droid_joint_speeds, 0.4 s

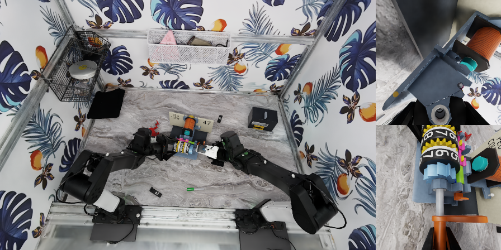R joints 33 76 38 -9 -14 -48, 268 -79 107, 41 57 -71, 91 -18 38, 14. L joints -22 87 29 25 38 -99, 298 75 102, 39 -81 -43, 62 -11 77, 57. Camera -144 17 936, 56 0 -83, 3 -100 2

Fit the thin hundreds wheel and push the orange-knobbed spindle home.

[0.03, 0.04, 0.03, 0.02, 0.03, 0.03, 1.00, 0.00, 0.01, 0.00, 0.00, 0.00, 0.00, 0.55]
